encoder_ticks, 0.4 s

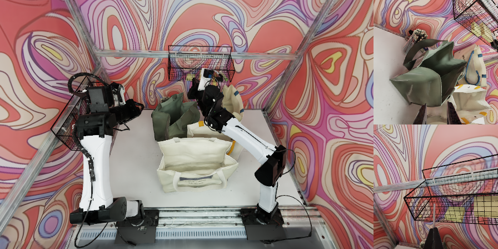R joints 41 113 114 6 24 12, 489 31 458, 95 28 11, 30 -92 -26, 2. L joints 5 79 109 -66 24 -24, 343 266 424, 77 -34 -54, 2 -83 56, 21. Camera -119 80 886, 63 -2 -78, -1 -100 1
2520,3332,3344,2112,2326,2186,2,2102,2945,3287,1301,2319,1771,21

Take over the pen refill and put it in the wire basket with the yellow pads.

2438,3393,3462,2050,2250,2124,0,2122,2918,3251,1334,2317,1806,21
